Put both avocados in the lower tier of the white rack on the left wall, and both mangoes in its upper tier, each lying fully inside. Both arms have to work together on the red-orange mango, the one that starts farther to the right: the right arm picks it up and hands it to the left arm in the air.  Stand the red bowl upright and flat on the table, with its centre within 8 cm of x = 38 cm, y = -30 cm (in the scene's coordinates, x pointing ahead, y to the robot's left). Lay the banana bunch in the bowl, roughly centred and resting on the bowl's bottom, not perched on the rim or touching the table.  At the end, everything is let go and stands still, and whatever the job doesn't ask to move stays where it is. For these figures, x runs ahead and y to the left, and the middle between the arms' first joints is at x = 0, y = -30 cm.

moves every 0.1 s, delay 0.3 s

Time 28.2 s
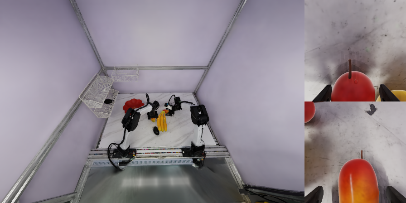C550 R539711390433573510517502599084 L503711368511599502598489513062

R503504501500502498500 L496504497
R502504500 L497502498
R501503499 L498501499
R501503498
R501502498 L500498501
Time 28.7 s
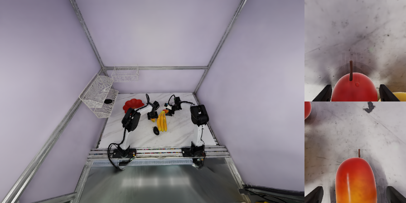C550 R540711391434574512518501598084 L502712368510599502599490513062

R500501498 L500498500
L500498500
L500498500
L500497500
L500497500
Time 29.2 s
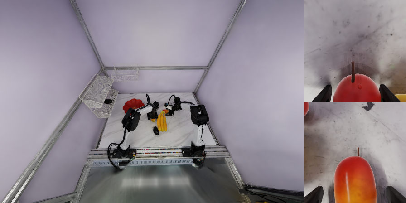C550 R540712390435575512519501598084 L502713368509600502599491511062

L500497500
L500498500
R500499500500500500460 L500498500501500499460
R500499500500500500460 L500497500501500499460
R500499500500500500460 L501497500501500499460
R500499500500500500460 L501497501501500500460
R500499500500500500460 L501498501500500500460
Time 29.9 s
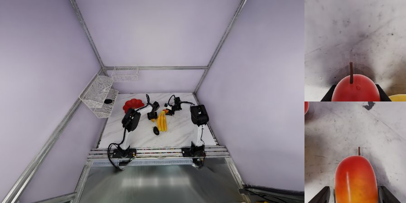C550 R540712390435575512519501598057 L502713368509600502599491511045

R500499500500500500460 L501498501500500500460
R500499500500500500460 L501498501
L501498501
R500498500 L497492503501499500490
R500497500 L493486504502498500490
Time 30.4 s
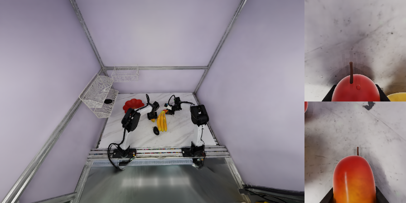C550 R540712390435575512519501598045 L501713367509600503599490511044

R501495500 L487477507504497500490
R501494500501500501490 L484471509505496500490
R501492500 L477466511506494501490
R501491500 L472466512506493502490
R501489500 L470465513507493503490
R502488500502500502490 L470464514508493502490
R502486500502500502490 L470465514508493502490
